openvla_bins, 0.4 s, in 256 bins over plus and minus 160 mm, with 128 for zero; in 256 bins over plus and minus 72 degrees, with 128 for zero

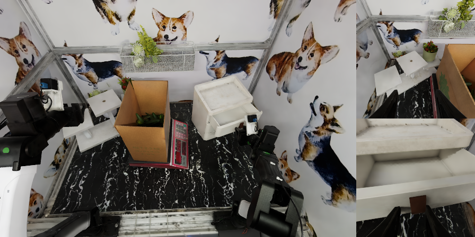R 313 51 828, -21 -46 86, 97 -18 14, 39. L -365 -42 578, -4 -46 89, 100 -4 3, 59. Camera 854, -1 -65 -76

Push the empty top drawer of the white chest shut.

116 108 148 127 127 128 104 128 128 128 128 128 128 162
